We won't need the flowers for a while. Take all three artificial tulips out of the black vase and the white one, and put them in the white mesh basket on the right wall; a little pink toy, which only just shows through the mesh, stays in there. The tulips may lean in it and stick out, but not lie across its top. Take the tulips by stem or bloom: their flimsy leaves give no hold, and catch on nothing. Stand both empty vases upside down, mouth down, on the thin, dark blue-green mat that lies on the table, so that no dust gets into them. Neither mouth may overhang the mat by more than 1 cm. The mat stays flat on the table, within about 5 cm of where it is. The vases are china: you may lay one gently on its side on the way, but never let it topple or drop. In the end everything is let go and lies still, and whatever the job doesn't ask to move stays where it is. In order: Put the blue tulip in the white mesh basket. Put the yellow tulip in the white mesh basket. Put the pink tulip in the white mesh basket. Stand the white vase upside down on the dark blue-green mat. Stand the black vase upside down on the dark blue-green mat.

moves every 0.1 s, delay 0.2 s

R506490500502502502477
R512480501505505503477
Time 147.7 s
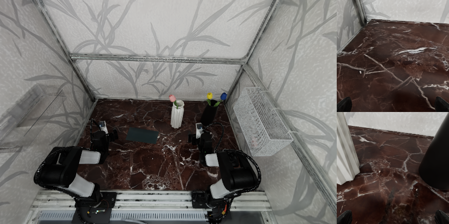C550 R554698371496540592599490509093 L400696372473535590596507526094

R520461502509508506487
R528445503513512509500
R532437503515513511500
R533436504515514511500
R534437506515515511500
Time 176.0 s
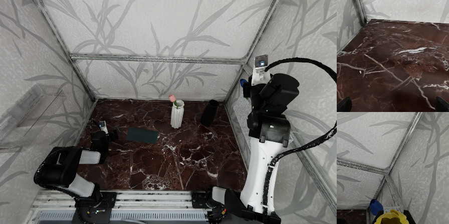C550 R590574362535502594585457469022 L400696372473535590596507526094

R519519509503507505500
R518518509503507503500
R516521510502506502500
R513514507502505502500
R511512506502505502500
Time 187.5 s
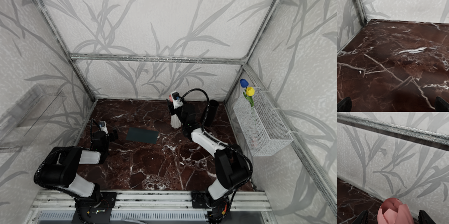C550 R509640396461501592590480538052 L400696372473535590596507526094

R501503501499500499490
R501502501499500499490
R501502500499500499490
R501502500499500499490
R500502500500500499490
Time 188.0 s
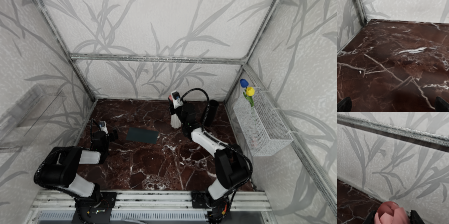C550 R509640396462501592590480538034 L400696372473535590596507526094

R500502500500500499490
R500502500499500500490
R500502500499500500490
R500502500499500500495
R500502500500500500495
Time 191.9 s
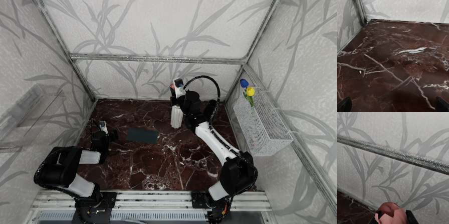C550 R510613394462496592591483537027 L400696372473535590596507526094

R508412473506499508500
R507427475506499507500
R507431474505499507500
R506434475503499506500
R513431470503503500500
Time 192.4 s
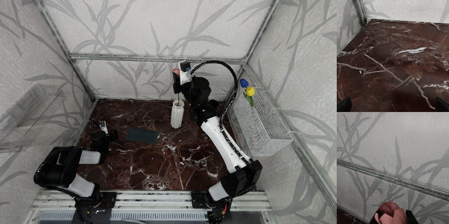C550 R512590389462489592592487537027 L400696372473535590596507526094

R520435466504507495500
R525462467501512488500
R527484472499515482500
R529495474498517479500
R533489470500518478500
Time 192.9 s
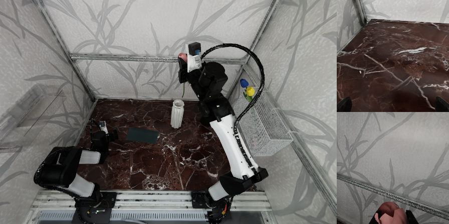C550 R517569380467487594593480530027 L400696372473535590596507526094

R538476462504518479500
R541468456507518480500
R543467455508518480500
R542469457507518479500
R543471459507519479500
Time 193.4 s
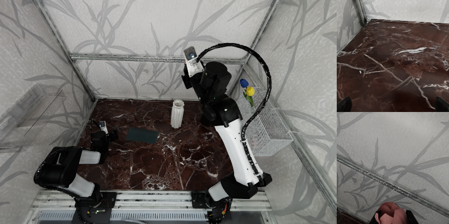C550 R526570373483498599588454514027 L400696372473535590596507526094

R544473461506519479500
R550476463506517484500
R555475465506515489500
R558474465507513493500
R545479472506509496500
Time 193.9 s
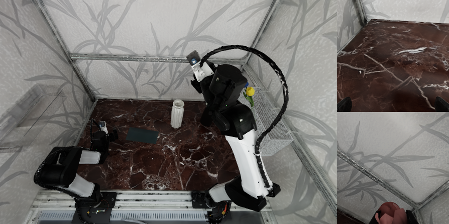C550 R538564363500497600574433498027 L400696372473535590596507526094

R540482476506506499500
R539486481505504501500
R544487483505503503500
R529487483505500503500
R526486480507497505500
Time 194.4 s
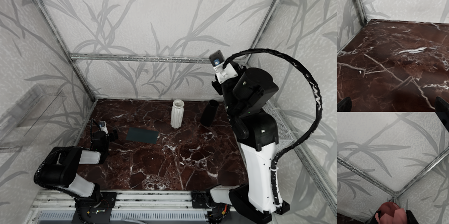C550 R558561358515493599571431484027 L400696372473535590596507526094

R527487479507496507500
R536487480508498508500
R533491480509497511500
R527499482509494514500
R517498484509493513500
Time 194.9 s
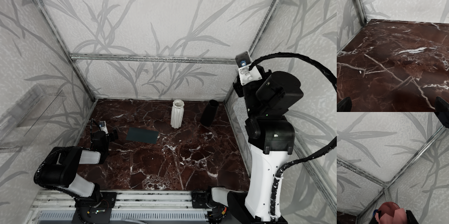C550 R576562355522493597574436479027 L400696372473535590596507526094

R514497485511493513500
R513498486512494514500
R512497486511495512500
R512499488511496511500
R509502490511496508500
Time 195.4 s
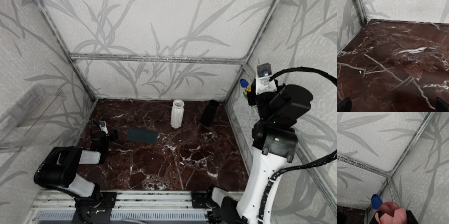C550 R590574353525498597584451477027 L400696372473535590596507526094

R507504491510497507500
R505506492509498504500
R503503494509499501500
R503503493508499500500
R500493492508499499500
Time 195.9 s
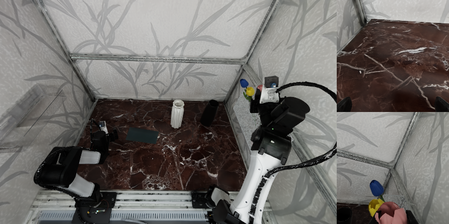C550 R597588354526501597590462477027 L400696372473535590596507526094

R499491492508499498500
R497490493508499498500
R498493492507500498500
R498492493507500498500
R497491493506500499500
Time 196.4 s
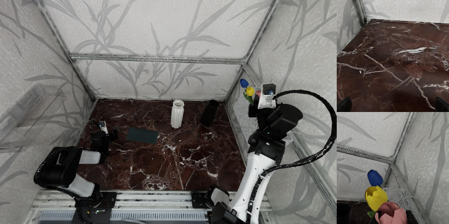C550 R600594354527501596590463475027 L400696372473535590596507526094

R497490493506500499500
R496490492506500499500
R497492492505500499500
R498494493504500500500
R498494494504500500500
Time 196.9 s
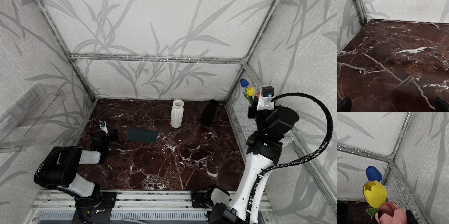C550 R601596355528499596589463474027 L400696372473535590596507526094

R498494494503500500500
R498493494
R498493494
R498493494
R498493494
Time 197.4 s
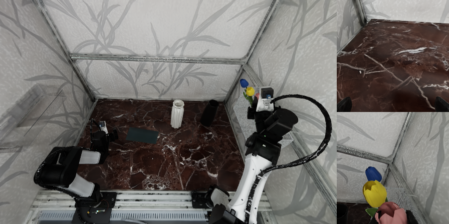C550 R601596354528498596589463474027 L400696372473535590596507526094

R498494494
R497494495
R497495496
R498495498
R499497499
R499497500
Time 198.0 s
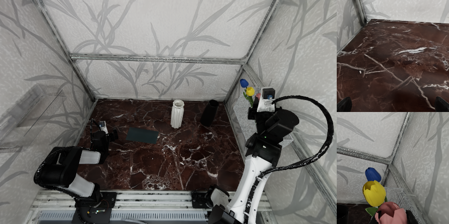C550 R600595353528497596589464473027 L400696372473535590596507526094

R499497500
R499497500
R499498500
R499498500
R499498500
R499498500
R499498500
R499498500
R499498500
R499498500
R500498500
R500498500
R500498500
R500498500
R500498500501500500540
R500499500500500500540
R500499500500500500540
R501499500500500500528
R501501500500500500520
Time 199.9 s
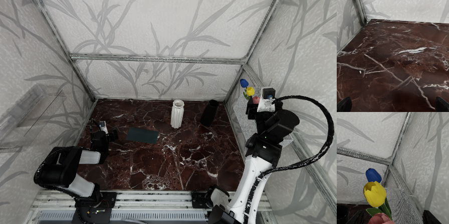C550 R600595353528496596589464473073 L400696372473535590596507526094

R501502501500500500507
R501502501
R501502501
R501502500
R498502487
R494503474
R486508463499500501500
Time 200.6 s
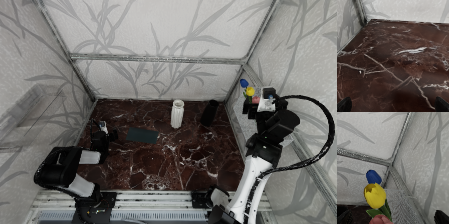C550 R600594353527496596589464473093 L400696372473535590596507526094

R478513460498498502500
R476520463496496504500
R475533483493494507500
R474543502491493509500
R470550514490491511500
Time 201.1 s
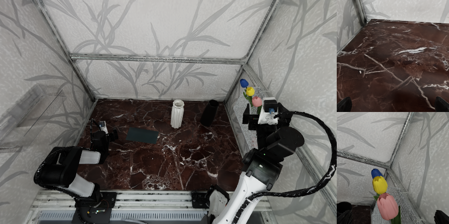C550 R592592335528489596587461471093 L400696372473535590596507526094

R484542514491496509500
R489539513491500508500
R487534513493500507500
R479539516493498507500
R488531512494500506500
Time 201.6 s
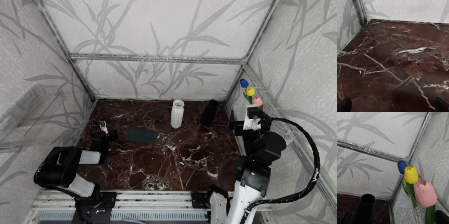C550 R579604341514498599593467486093 L400696372473535590596507526094

R490528512495502505500
R487526513497501505500
R479532517496498506500
R486525513497500505500
R488522513498501504500
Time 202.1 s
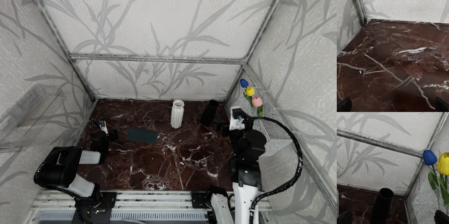C550 R569616346505506600596472497093 L400696372473535590596507526094

R484522515498500504500
R477529518497498505500
R484524515497499504500
R485524515497500505500
R482523515498499505500
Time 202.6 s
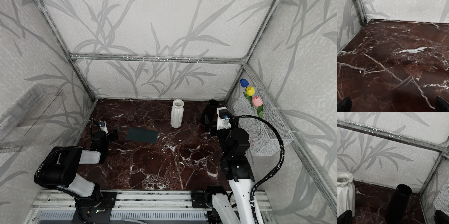C550 R560626352498511599597476504093 L400696372473535590596507526094

R474527516498497505500
R482521513499498504500
R482522514499499505500
R480521515499498505500
R472526517498496506500
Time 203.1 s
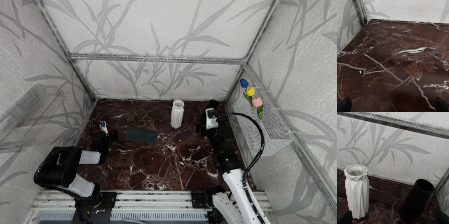C550 R551636358493516598598481510093 L400696372473535590596507526094

R480522514498497504500
R480521513499498505500
R479521514500497505500
R472526517499496506500
R480523513498497504500
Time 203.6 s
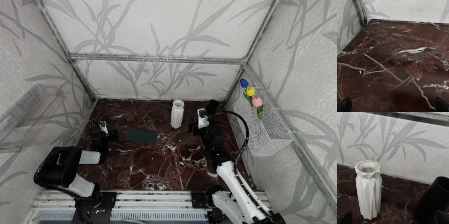C550 R541645364485518597598487518093 L400696372473535590596507526094

R480522513499497505500
R480521514500496505500
R478525516500495505500
R480531517498495504500
R483526515499495505500
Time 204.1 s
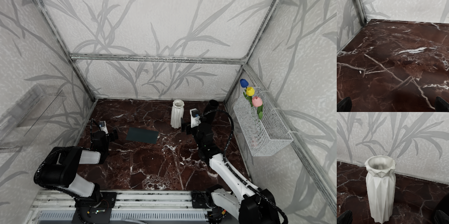C550 R533656371480522595597492523093 L400696372473535590596507526094

R484521513501495505500
R487515509501496504500
R490513507501496503500
R493511506501497503500
R494512506500497502500
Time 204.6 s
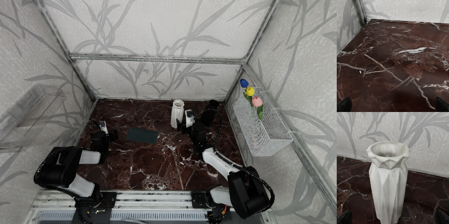C550 R529665376475523594596496527093 L400696372473535590596507526094

R495513505499497502500
R496513503499497501500
R497512503
R498512504
R499513504499499501500
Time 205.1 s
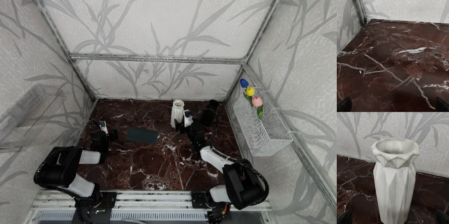C550 R526668378471522593595497531093 L400696372473535590596507526094

R500511503
R501508501
R501506500
R501506500
R502507500
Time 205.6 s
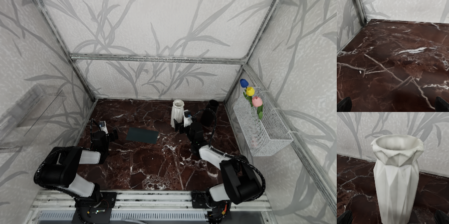C550 R525670379469522593595498532093 L400696372473535590596507526094

R502508500
R502508499
R501506499
R500503499
hold
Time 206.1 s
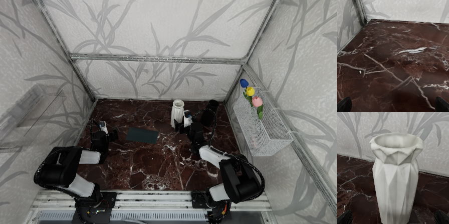C550 R526671379470523593595499532093 L400696372473535590596507526094

hold
R497501509 L509493495499503499500
R495501517 L518486491498506497500
R493499524 L527478486497509496500
R492490527 L534477482496512494500
R492484526504500501500 L535485480493512494500
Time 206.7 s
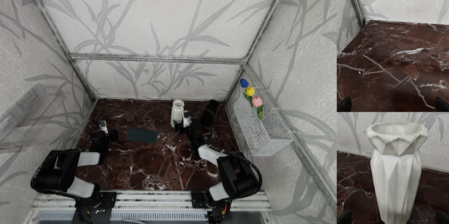C550 R525676382470526592595499532093 L403690371477533591597506523094

R491486525503500501500 L535490479491513494500
R492488525 L536490479490513494500
R492490525 L535485481491512494500
R492491524 L535481481492512494500
R493493523 L535481481491512494500
